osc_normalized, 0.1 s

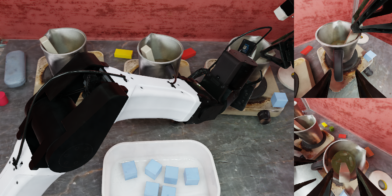R 461 -295 184, 63 51 -59, 65 -76 4, 47. L 402 -209 123, 73 -53 -43, -59 -81 0, 48. Camera -85 29 599, 67 -2 -74, 0 -100 2

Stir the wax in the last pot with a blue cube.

[0.003, -0.001, 0.000, 0.000, 0.000, 0.000, -0.06, 0.000, 0.000, -0.004, 0.004, -0.002, -0.002, -0.07]
